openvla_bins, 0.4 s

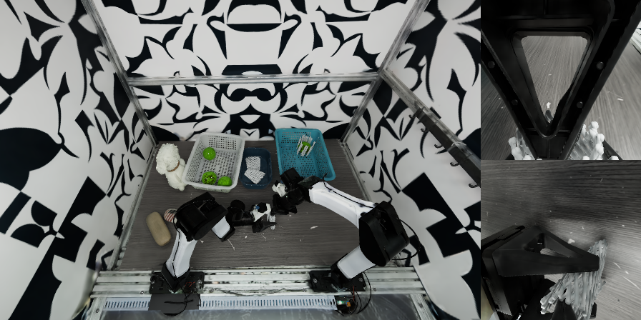R 138 224 864, -50 58 64, 87 28 41, 0. L 138 254 891, 97 2 24, 14 76 -63, 51. Camera 907, 0 -63 -78

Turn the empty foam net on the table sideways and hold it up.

127 127 127 129 126 130 0 128 128 129 128 127 127 151
